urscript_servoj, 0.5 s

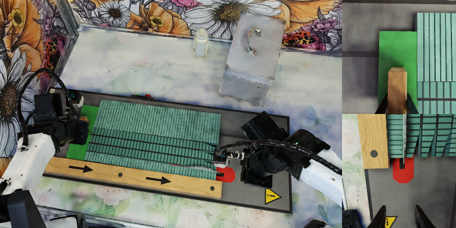R joints 38 73 56 -62 -9 -44, 175 -138 134, 6 24 -97, 99 -14 2, 38. L joints 12 79 44 -30 9 16, 308 341 85, 46 -6 -89, -12 -99 1, 20. Camera -37 37 896, 45 3 -89, 3 -100 -2
servoj([0.6574, 1.2769, 0.9808, -1.0868, -0.1604, -0.7672]) # right
rq_move(152) # right
servoj([0.2113, 1.3755, 0.7715, -0.5163, 0.1492, 0.2815]) # left
rq_move(200) # left

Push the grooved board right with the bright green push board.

servoj([0.6622, 1.2899, 0.9888, -1.1003, -0.1772, -0.7749]) # right
servoj([0.2106, 1.3978, 0.7989, -0.5376, 0.1516, 0.2861]) # left
rq_move(255) # left
